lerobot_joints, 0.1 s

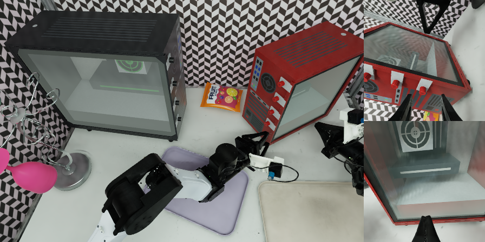R joints -25 107 40 55 -53 -6, 443 -355 141, 87 48 -13, 48 -88 -6, 0. L joints -50 139 81 59 0 71, 407 -192 121, 63 -77 -1, -26 -20 -95, 39. Camera 2 -2 725, 62 9 -78, 5 -100 -8
{"right_j1.pos": -24.8, "right_j2.pos": 107.2, "right_j3.pos": 40.4, "right_j4.pos": 55.4, "right_j5.pos": -52.8, "right_j6.pos": -5.9, "right_grip.pos": 0, "left_j1.pos": -50.2, "left_j2.pos": 139.2, "left_j3.pos": 80.8, "left_j4.pos": 58.7, "left_j5.pos": -0.2, "left_j6.pos": 71.5, "left_grip.pos": 42}

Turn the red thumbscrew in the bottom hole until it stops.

{"right_j1.pos": -26.0, "right_j2.pos": 104.8, "right_j3.pos": 38.4, "right_j4.pos": 56.6, "right_j5.pos": -55.5, "right_j6.pos": -7.0, "right_grip.pos": 0, "left_j1.pos": -52.4, "left_j2.pos": 136.7, "left_j3.pos": 78.0, "left_j4.pos": 59.4, "left_j5.pos": -6.0, "left_j6.pos": 71.7, "left_grip.pos": 41}
